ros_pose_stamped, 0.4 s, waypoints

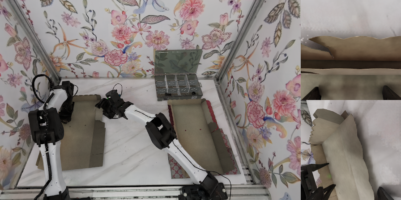R 501 191 39, 38 73 -57, -28 -49 -82, 69. L 482 396 19, 0 35 -94, 100 0 0, 80. Camera -108 -28 900, 60 -8 -79, -11 -99 2
right_pose: {position: {x: 0.5007, y: 0.1910, z: 0.0386}, orientation: {x: -0.858, y: 0.217, z: -0.107, w: 0.454}}
right_gripper: {position: 0.0692}
left_pose: {position: {x: 0.4823, y: 0.3955, z: 0.0186}, orientation: {x: -0.694, y: -0.698, z: -0.126, w: 0.124}}
left_gripper: {position: 0.0795}

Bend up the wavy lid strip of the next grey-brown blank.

right_pose: {position: {x: 0.4992, y: 0.2003, z: 0.0589}, orientation: {x: -0.848, y: 0.199, z: -0.113, w: 0.479}}
right_gripper: {position: 0.0703}
left_pose: {position: {x: 0.4807, y: 0.3937, z: 0.0111}, orientation: {x: -0.696, y: -0.698, z: -0.120, w: 0.122}}
left_gripper: {position: 0.0803}
